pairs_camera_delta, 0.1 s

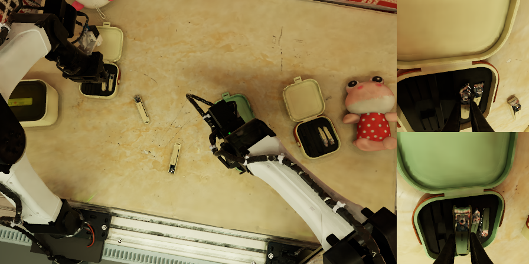R 129 46 712, 24 9 97, 91 -38 -19, 17. L -273 -151 759, 25 22 94, 96 2 -26, 11. Camera 750, 0 -18 -98

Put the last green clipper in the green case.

R: position x=+1 y=+3 z=+8 rotation rx=-0.6 ry=+0.3 rz=-0.3 grip=-14 | L: position x=-1 y=-2 z=+1 rotation rx=+0.1 ry=+0.1 rz=+0.4 grip=-11
